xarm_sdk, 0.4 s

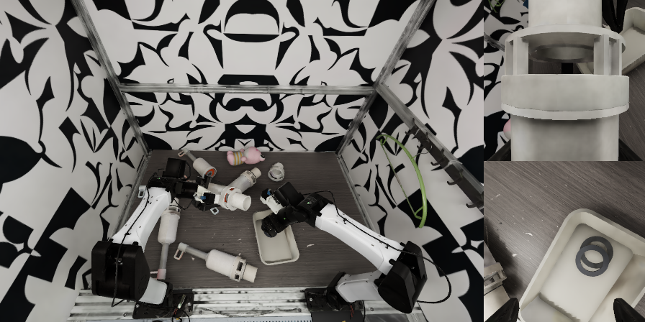R 238 -88 151, 21 32 -93, 59 -80 -14, 80. L 316 114 233, 13 -88 -45, -75 21 -62, 72. Camera -91 66 900, 65 -5 -76, -3 -100 4
right.set_servo_cartesian([237.6, -88.4, 151.4, -171.2, -20.6, 33.3])
right.set_gripper_position(775)
left.set_servo_cartesian([315.8, 114.2, 233.4, -126.1, -39.7, -146.7])
left.set_gripper_position(700)

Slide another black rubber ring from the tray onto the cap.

right.set_servo_cartesian([253.4, -102.9, 95.1, -176.3, -14.2, 22.4])
right.set_gripper_position(782)
left.set_servo_cartesian([311.3, 115.9, 232.0, -127.0, -41.6, -145.7])
left.set_gripper_position(558)
